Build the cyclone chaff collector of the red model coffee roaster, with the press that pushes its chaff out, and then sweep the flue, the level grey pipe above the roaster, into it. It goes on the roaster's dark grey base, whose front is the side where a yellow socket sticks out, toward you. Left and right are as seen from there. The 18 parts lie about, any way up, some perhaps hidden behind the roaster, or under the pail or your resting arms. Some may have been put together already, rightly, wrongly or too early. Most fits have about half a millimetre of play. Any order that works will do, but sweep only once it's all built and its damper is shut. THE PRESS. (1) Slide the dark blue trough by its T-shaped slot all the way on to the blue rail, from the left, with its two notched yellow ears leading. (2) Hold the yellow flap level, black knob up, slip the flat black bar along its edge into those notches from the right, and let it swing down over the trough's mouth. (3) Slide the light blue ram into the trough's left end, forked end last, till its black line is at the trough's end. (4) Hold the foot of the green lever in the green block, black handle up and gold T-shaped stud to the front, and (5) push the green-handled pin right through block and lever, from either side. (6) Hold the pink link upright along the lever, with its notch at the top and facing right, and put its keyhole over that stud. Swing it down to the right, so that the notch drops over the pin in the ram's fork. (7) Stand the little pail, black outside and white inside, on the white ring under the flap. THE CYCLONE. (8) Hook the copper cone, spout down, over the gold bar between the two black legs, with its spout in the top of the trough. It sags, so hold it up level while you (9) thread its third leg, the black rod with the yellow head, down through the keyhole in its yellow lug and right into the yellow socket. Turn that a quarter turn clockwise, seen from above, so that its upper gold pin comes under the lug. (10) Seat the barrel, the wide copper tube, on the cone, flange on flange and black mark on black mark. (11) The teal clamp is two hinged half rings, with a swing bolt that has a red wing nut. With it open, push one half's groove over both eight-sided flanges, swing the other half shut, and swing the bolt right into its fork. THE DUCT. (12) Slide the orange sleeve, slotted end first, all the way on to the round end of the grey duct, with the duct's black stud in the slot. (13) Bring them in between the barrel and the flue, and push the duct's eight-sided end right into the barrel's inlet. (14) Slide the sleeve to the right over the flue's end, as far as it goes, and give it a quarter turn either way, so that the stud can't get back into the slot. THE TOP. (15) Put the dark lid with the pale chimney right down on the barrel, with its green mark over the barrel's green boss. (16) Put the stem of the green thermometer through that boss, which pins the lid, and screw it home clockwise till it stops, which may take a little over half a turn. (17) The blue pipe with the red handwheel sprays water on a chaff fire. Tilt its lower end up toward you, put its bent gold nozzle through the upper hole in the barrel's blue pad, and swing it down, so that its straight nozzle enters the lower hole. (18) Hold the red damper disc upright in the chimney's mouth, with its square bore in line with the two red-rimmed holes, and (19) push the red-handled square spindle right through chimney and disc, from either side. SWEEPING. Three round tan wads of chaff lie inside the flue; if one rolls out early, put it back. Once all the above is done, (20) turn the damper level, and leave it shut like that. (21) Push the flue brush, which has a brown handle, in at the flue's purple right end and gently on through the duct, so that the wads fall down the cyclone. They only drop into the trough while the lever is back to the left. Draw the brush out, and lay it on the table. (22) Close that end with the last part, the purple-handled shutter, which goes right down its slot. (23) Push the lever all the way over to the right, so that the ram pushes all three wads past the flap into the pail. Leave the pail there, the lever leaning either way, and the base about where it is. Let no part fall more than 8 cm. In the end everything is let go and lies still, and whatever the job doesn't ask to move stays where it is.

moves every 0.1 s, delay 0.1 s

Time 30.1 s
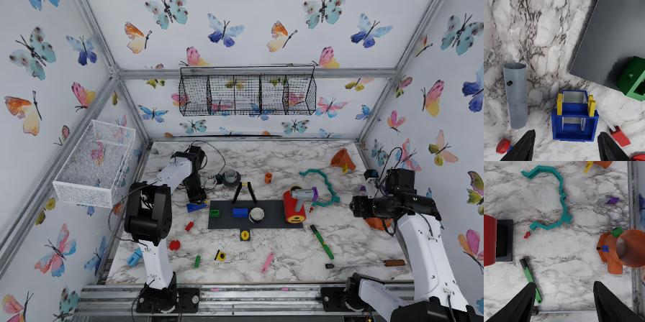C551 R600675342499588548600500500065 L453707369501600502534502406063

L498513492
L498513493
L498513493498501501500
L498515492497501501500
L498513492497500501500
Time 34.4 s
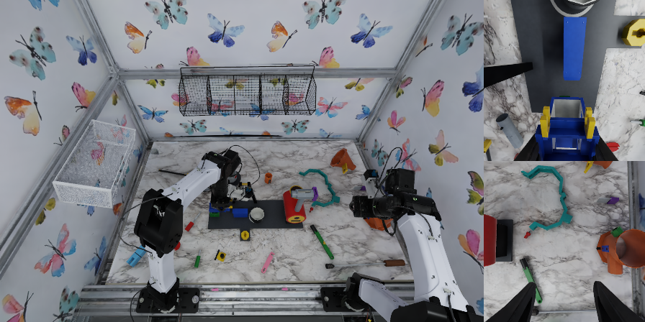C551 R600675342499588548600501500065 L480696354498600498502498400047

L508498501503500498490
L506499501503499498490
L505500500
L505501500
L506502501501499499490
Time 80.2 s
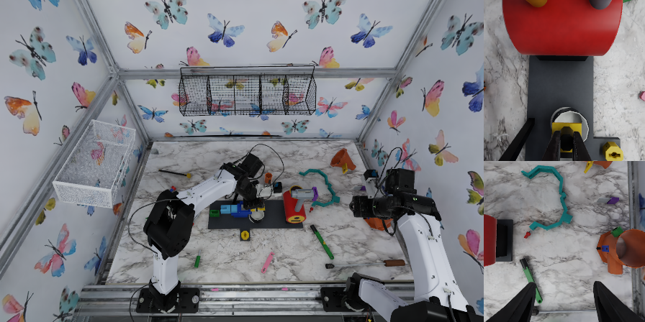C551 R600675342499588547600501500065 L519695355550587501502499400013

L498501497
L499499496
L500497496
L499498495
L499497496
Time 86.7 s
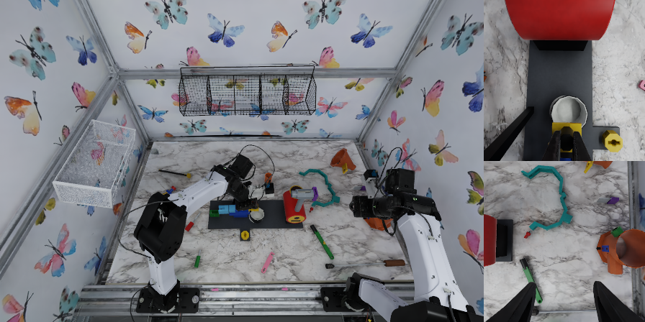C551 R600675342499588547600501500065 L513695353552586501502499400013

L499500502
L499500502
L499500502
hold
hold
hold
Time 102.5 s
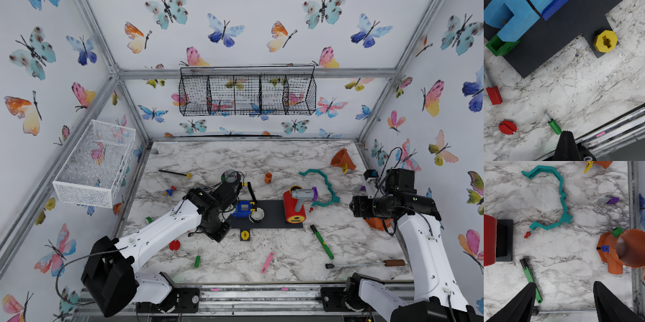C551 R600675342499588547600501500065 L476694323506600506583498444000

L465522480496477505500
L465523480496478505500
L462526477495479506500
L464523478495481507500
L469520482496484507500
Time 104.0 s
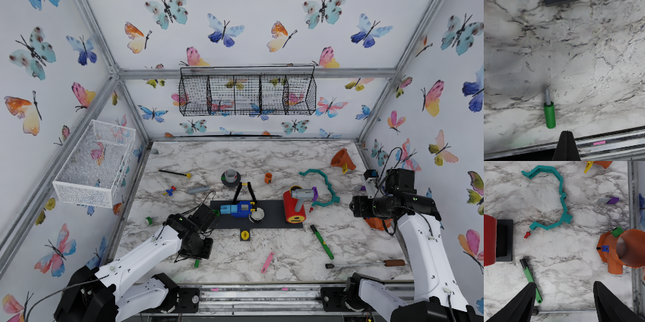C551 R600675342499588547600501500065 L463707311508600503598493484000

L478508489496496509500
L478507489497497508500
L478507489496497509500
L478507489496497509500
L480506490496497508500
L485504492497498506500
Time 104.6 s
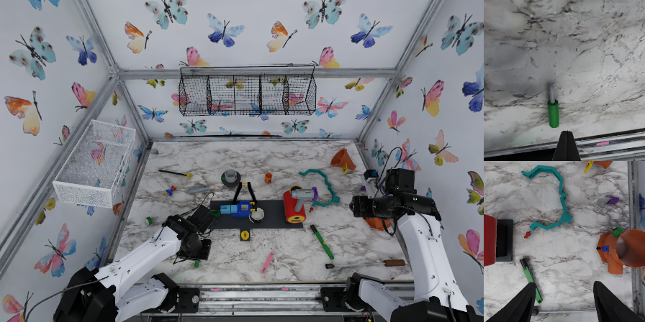C551 R600675342499588547600501500065 L461708310506600502599494486000

L490502495499499504500
L495501498
hold
hold
hold
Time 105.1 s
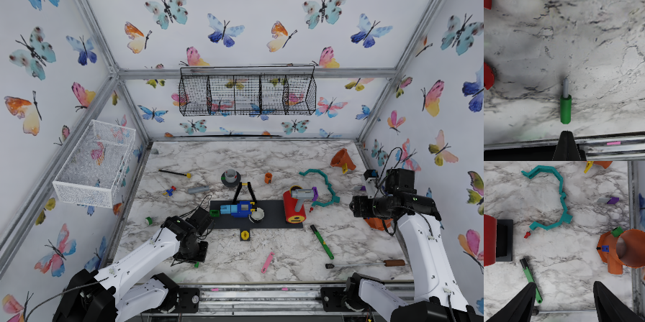C551 R600675342499588547600501500065 L458709309501600500599499487000

hold
L502502502501500500530
L503505504502500499530
L504507505503500499519
L505508507503500499500
L505506508503500499500
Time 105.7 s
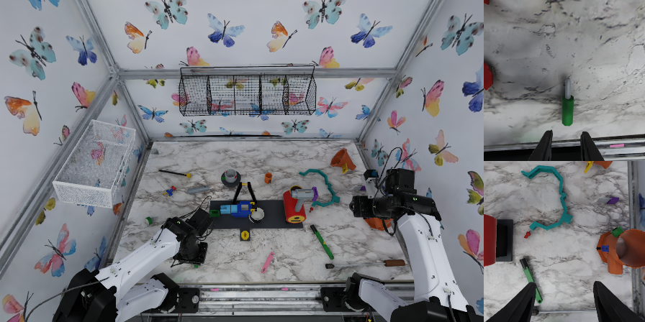C551 R600675342499588547600501500065 L457711308501600500599500488029

L505507506503499499500
L504508503
L503508502
L503508502
L504508503501500499500
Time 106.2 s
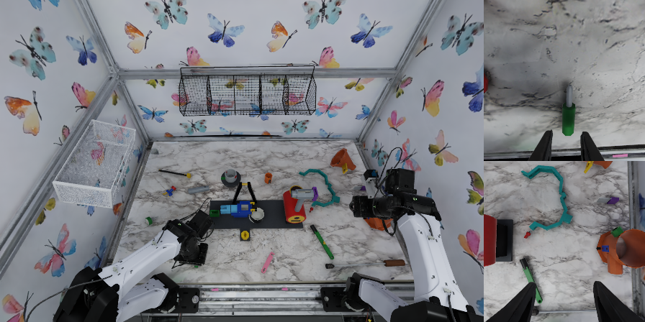C551 R600675342499588547600501500065 L457714309501600502599500489029

L504508502
L504508502
L503508502500500500500
L503508502
L503508501
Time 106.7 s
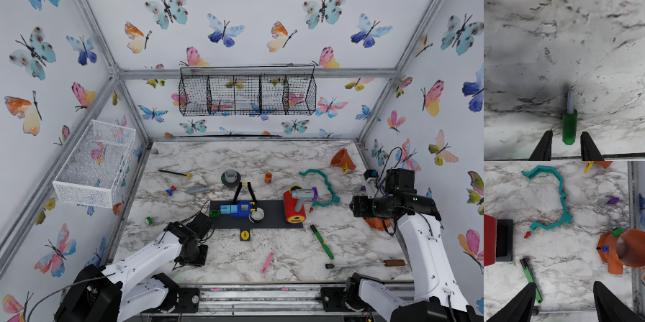C551 R600675342499588547600501500065 L457716308500600501599500489029

L503509500500501500500
L502508500
L503506501
L504503502
L504502503
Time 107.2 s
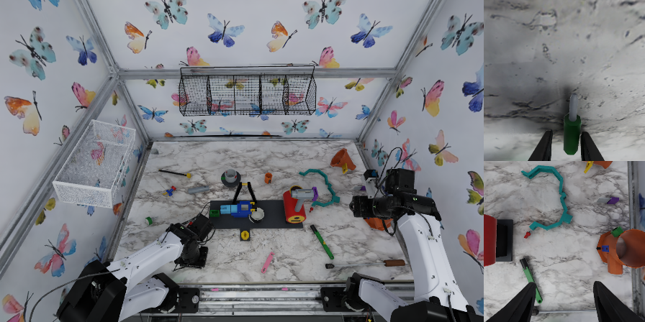C551 R600675342499588547600501500065 L457719307499600500599501489029

L503501502
L503501502
L503501502
L503501501
L502500501
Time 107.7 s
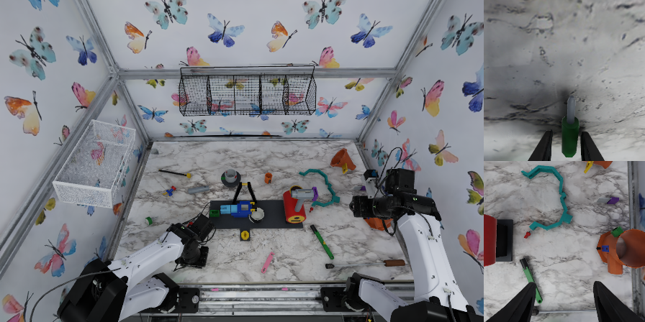C551 R600675342499588547600501500065 L457719308500600500599500488029

hold
hold
hold
L500500500499500500477
L500500500499500500477
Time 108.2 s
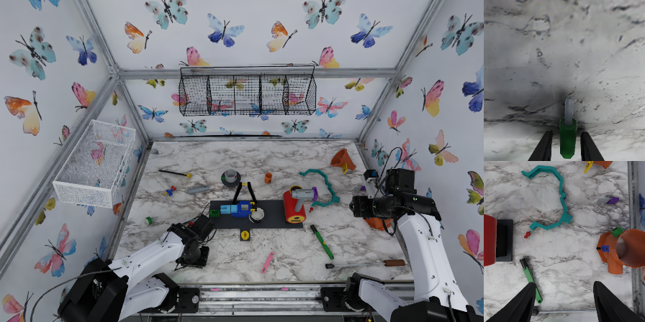C551 R600675342499588547600501500065 L457719308500600501599500488017

L500500501499500500490
L501500500500500500494
L501500500500500500494
L501500500500500500494
L500499501
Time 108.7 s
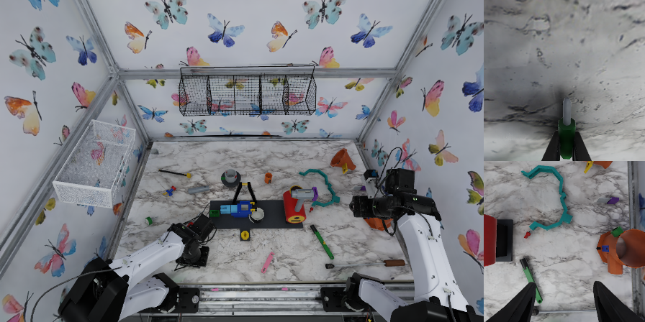C551 R600675342499588547600501500065 L457719308499600500599501488013

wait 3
L495490492496500502490
L490480484493500504490
L494472490496500502490
L499469497500499500490
L515476501503497497490
L529484503504495496490
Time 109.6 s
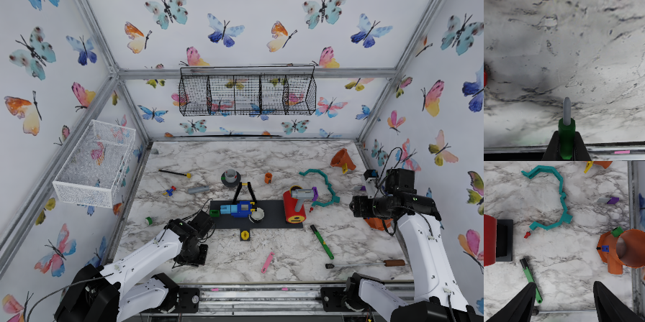C551 R600675342499588547600501500065 L457712307499600499599501489013

L531491502504494496490
L535495505503492496490
L539497508503491495490
L546498511503492495490
L539498511503493495490
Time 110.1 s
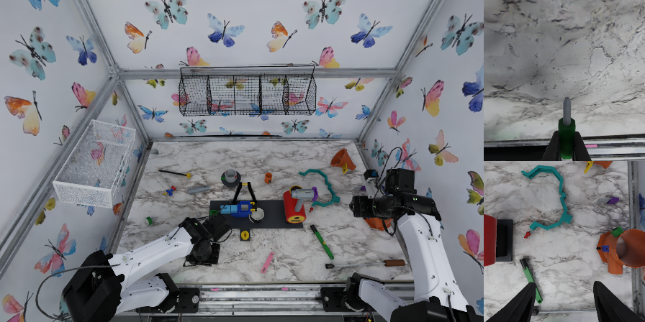C551 R600675342499588547600501500065 L469710307500600501600500491013

L540499509502493495490
L541500507501494497490
L547501506500494498490
L536500506500495498490
L532500505501495498490
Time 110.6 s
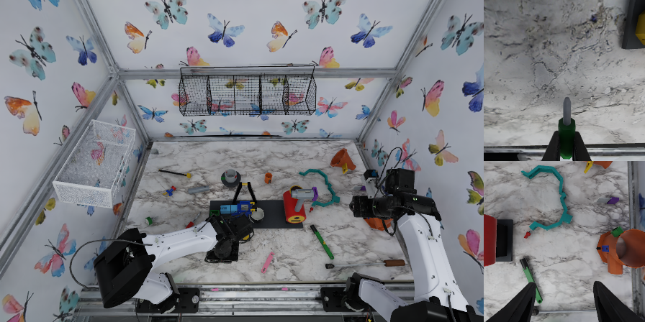C551 R600675342499588547600501500065 L485712310501600501600500496013

L528500503500495498490
L529502502499497499490
L525502502499497500490
L521500502500497499490
L517499501
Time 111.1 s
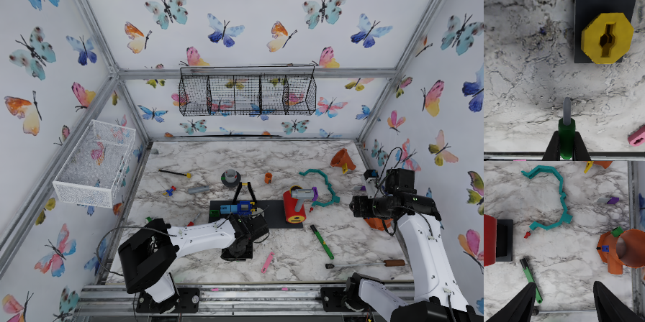C551 R600675342499588547600501500065 L496713312501600501600500499013

L514499500
L512500501
L512500501
L512500501499499500490
L512499501
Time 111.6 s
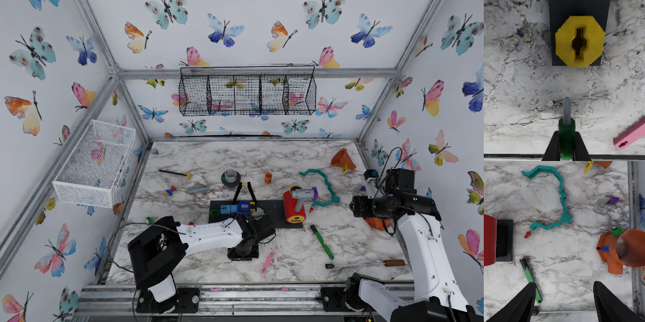C551 R600675342499588547600501500065 L500714312501600502600499501013

L510499500
L505498498
L502498497
L501498498
L501498498
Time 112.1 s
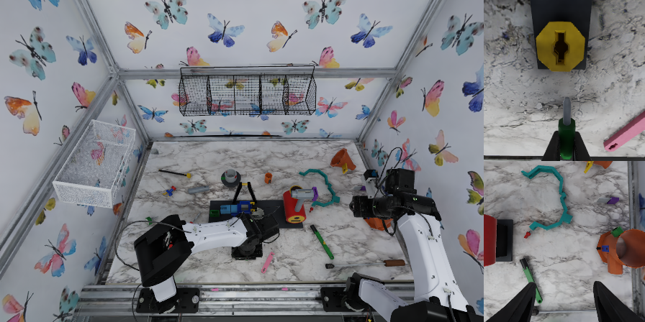C551 R600675342499588547600501500065 L503714313501600502600499502013

L501498498
L500499498
L499500498
L499501498
hold
hold
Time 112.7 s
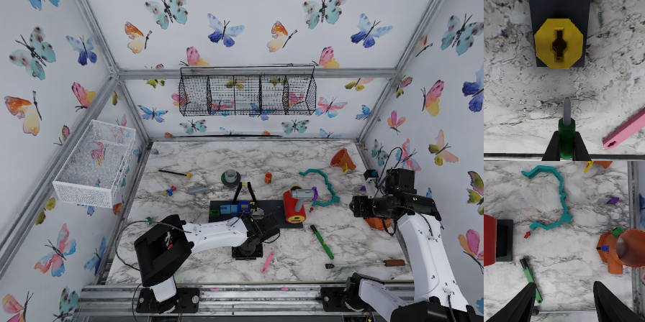C551 R600675342499588547600501500065 L503714312501600501600499502013

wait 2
L502503502501500499490
L503507503502500498490
L503507503
L501509501
L498511500
L496512499
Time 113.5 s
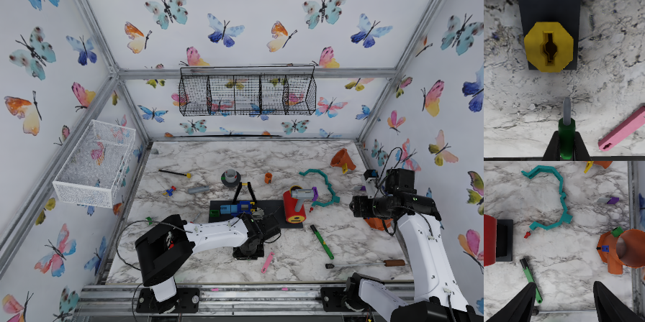C551 R600675342499588547600501500065 L505714313503600502600497502013

L495513499
L495513498500500502490
L495512498
L496510499
L496507500
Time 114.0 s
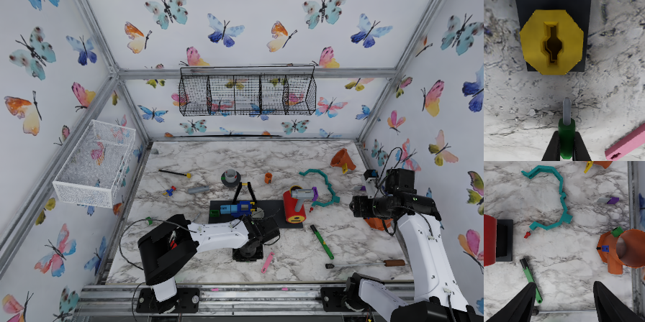C551 R600675342499588547600501500065 L504718312502600501600498501013

L496506500
L496506500
L496505500
L496504500
L498502501
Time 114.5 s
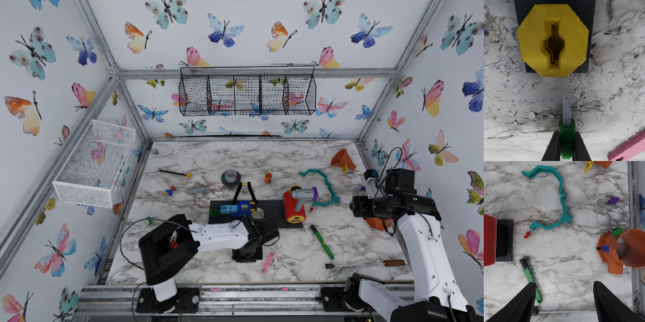C551 R600675342499588547600501500065 L504719312501600501600499501013

L499501501
hold
hold
L499500500501500500514
L499500500500500500514
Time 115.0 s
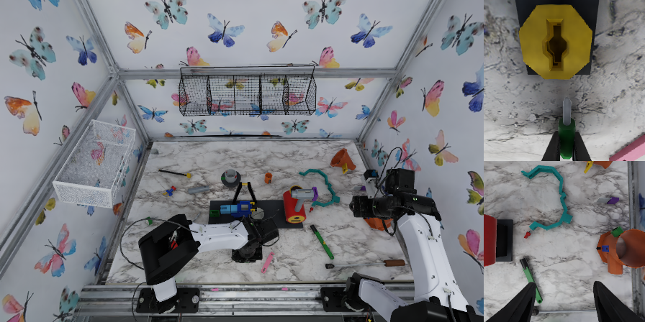C551 R600675342499588547600501500065 L503719312501600502600499501014

L499500500500500500511
hold
hold
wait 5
R491512499500495500465 L497491498499500502500
R481523498500491499465 L492483495498500503500
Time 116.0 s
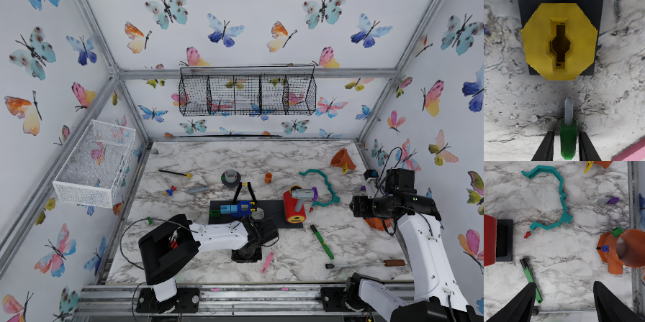C551 R600675342499588547600501501049 L503719312500600502600500501026

R476529497500488499482 L490478494498500504500
R475530495499488498500 L495476498
R478528496499489498500 L500478501501500500500
R477531494498489498500 L503481503502500499500
R485523496499492498500 L503485503
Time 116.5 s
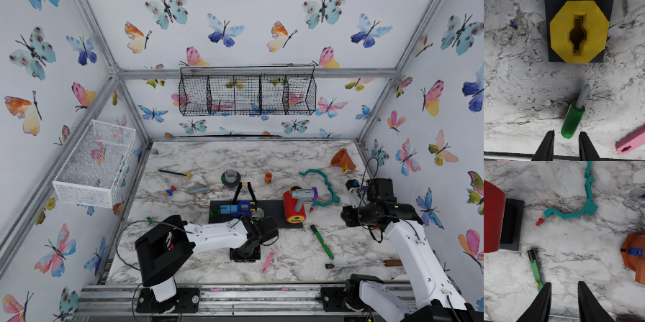C551 R590687339492590542599501516031 L501715311497600500600503501026

R484523494499493498500 L491482508505500499500
R483524493498492498500 L480478512507500499500
R478531488496490498500 L469475515509500500500
R484526491496493498500 L470480513507500502500
R485526490496494498500 L466483512506501503500
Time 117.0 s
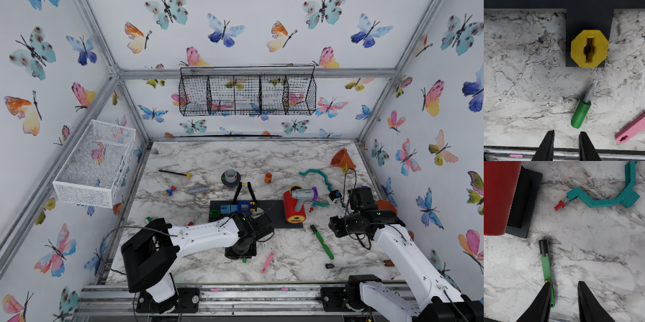C551 R582698334488593535595501530031 L496709314499600506600501503026

R485527490495494498500 L463483511506501503500
R482532485494493498500 L456480512507501503500
R487525489495495498500 L466482510506502502500
R494514495498498499500 L467482511506503502500
R500505501 L465483511506503502500
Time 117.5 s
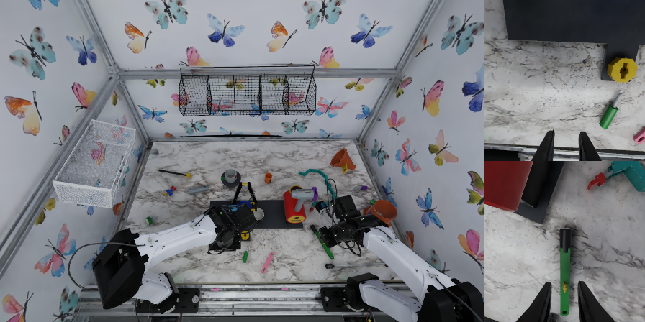C551 R575708329486596526592502540031 L484702319498599515600501504026

R501503501 L459480513507502502500
R502503499 L469483509505503502500
R502504498 L471483510506504502500
R502504498 L469484511506504501500
R502503498 L463480514507503500500
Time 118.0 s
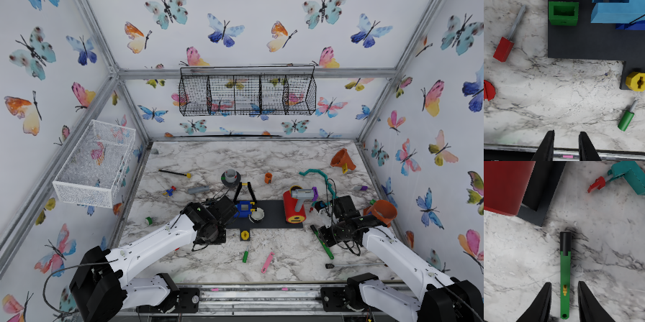C551 R575708329486595527592502540031 L472696323498598521600501505026

R501502499 L461477515509503500500
L463477515509505500500
L464478516509506500500
L477484511506507500500
L480483511507507500500
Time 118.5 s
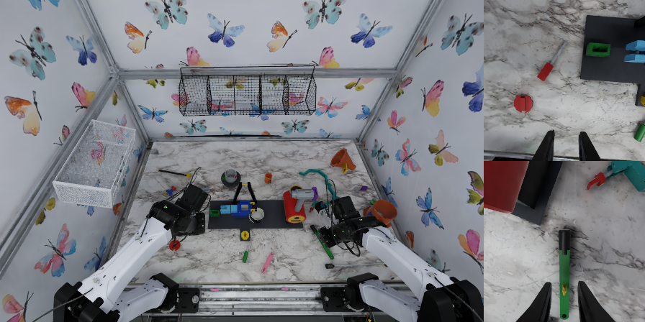C551 R575709329487595527592501539031 L456688330499595532600498509026

L479480513508507500500
L472475517510505499500
L479475517510506499500
L484475517510507499500
L487477516509507500500
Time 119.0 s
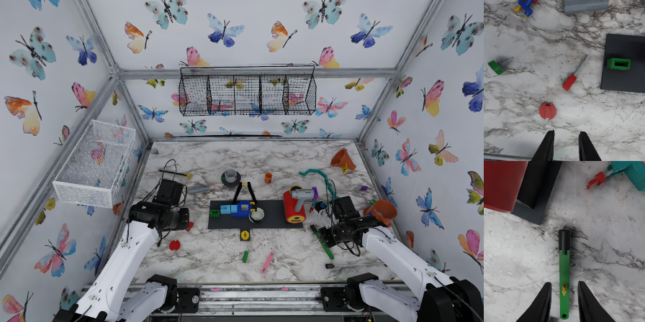C551 R575709329487595527592501539031 L444683333498593537600500507026

L486477516510506500500
L488478515510506500500
L492479514510505499500
L494480514510505499500
L496480515510504499500
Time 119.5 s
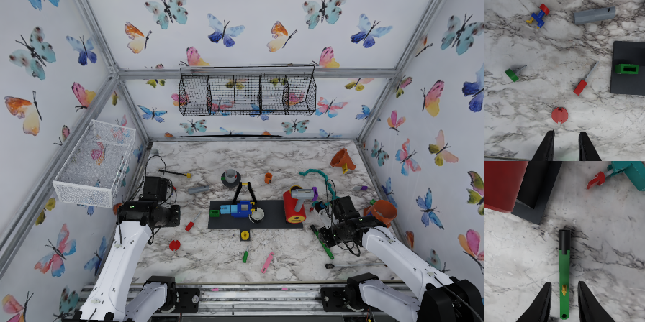C551 R575709329487595527592501539031 L437680335497592539600501506026

L496480515510504499500
L496480515509504499500
L497481514509503499500
L498482514509503499500
L499484513508503499500
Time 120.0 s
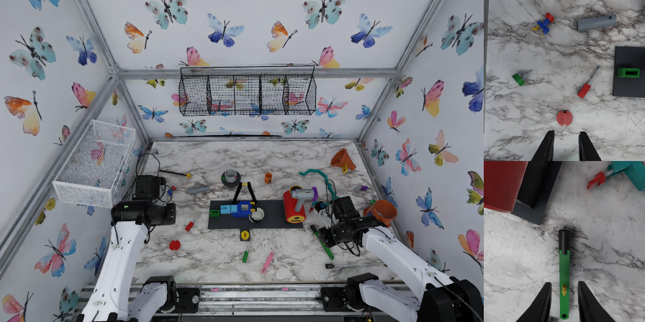C551 R575709329487595527592501539031 L435679336497591542600501505026

L500484513508503499500
L501485513508502499500
L502485513508502499500
L502486512507502499500
L502486512507502499500
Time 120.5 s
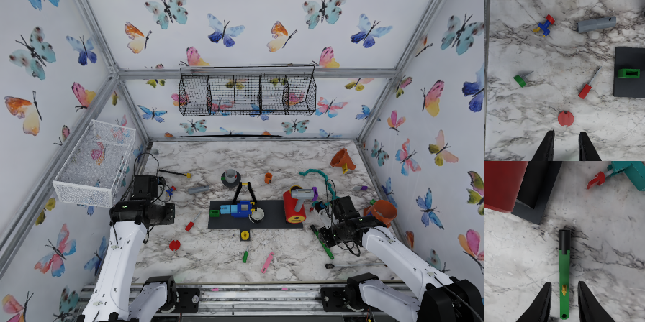C551 R575709329487595527592501539031 L434678337498590543600501504026

L501488510506502499500
L501493507504501500500
L501497503
L501499501
hold
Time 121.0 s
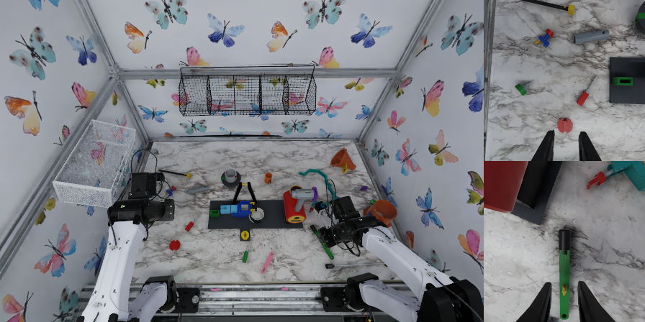C551 R575709329487595527592501539031 L434675339499588548600500503026

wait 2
R499501503
R499502505502500500500
R499502506
R499502506503500500500
R498503505
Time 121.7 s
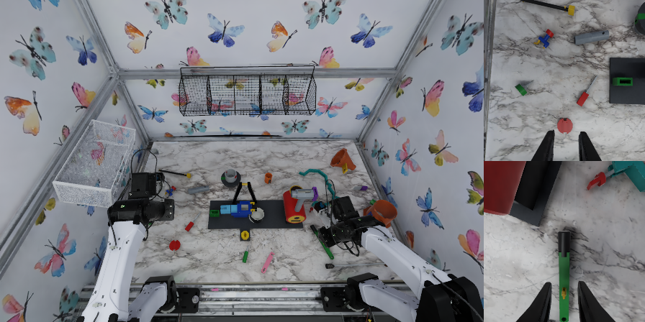C551 R575710330487595528592501539031 L434675339499588548600500503026

R498504505503500500500
R498505506503500500500
R498505506503501500500
R498506507
R498505506
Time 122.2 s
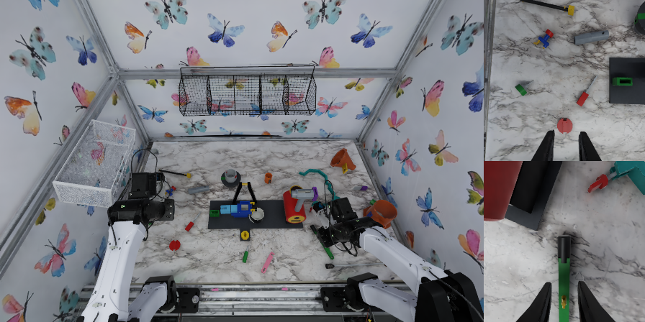C551 R574713331487595529592501539031 L434675339499588548600500503026

R499506505
R499506504
R499507502501500499500
R499507503
R498507503500500500500
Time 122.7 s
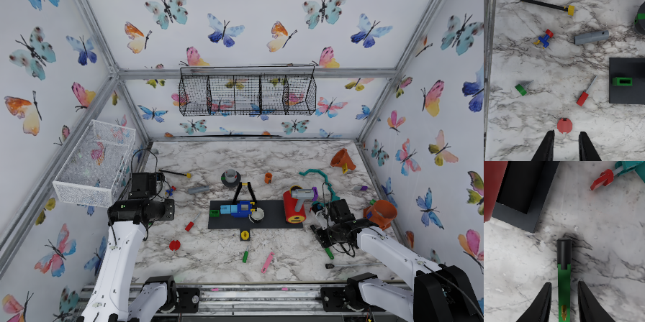C551 R574715331487595529592500539031 L434675339499588548600500503026

R499506504
R499505503
R500505501500500500500
R500503501
R500502501
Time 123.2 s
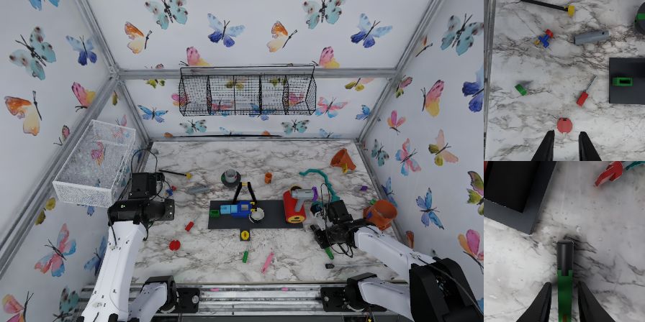C551 R574718331487595528592501539031 L434675339499588548600500503026

hold
hold
hold
R500500501500500500476
R500500500500500500476
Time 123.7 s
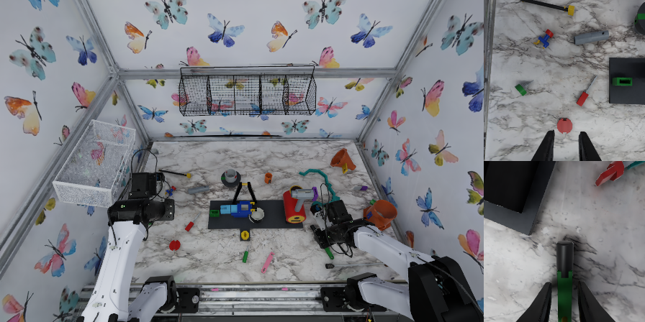C551 R574718332487595528592501539018 L434675339499588548600500503026

R500500500500500500489
R500500500500500500494
R500500500500500500494
R500500500500500500494
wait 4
R502493491496500499490 L512494498502499491513
R505486482491500497490 L524488495503498483513
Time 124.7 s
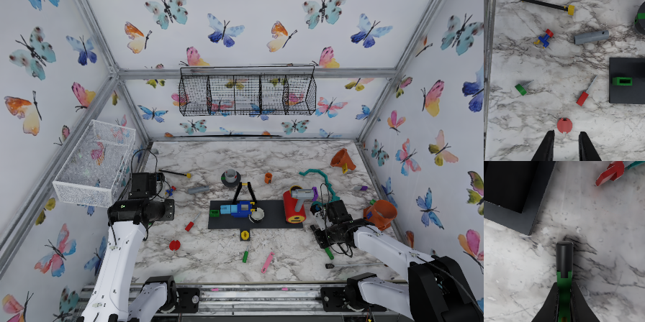C551 R574718332487595528592501539013 L434675339499588548600499504031

R503477485493500499490 L532481494506495477507
R499470494497500501490 L536477495507493473500
R499470510499501504490 L536476496507491472500
R501473521497502507490 L534476498507490472500
R503475532499500509490 L529479500506491475500
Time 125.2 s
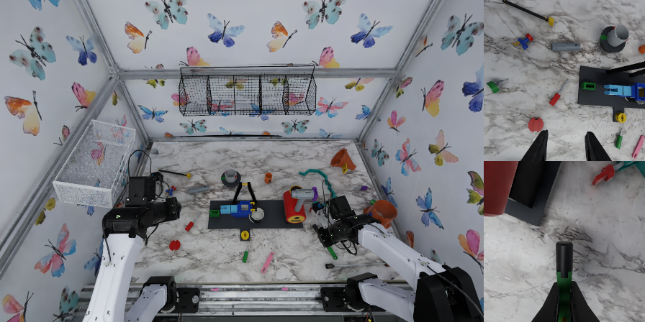C551 R575710332487596524593504537013 L446666337518580557595472510038

R502477536503496509490 L524481502506491478500
R499476538506492508490 L520482505506491481500
R496480530506492507490 L516487506505493485500
R494477533509491506490 L515487506505493486500
R494474535511490506490 L514487506505493486500
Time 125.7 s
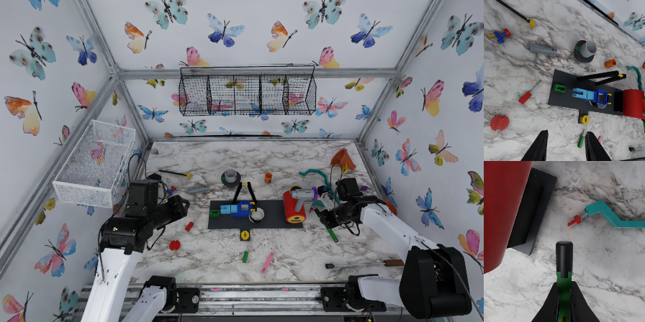C551 R577705344480594526592509539013 L453660336527572564587453516038

R494469542514489506490 L516486506506493485500
R495472537513490505490 L511490506505493488500
R493469536514489505490 L511490507505492487500
R492467535514488504490 L512491507505490485500
R491464537515487504490 L513490507506490484500
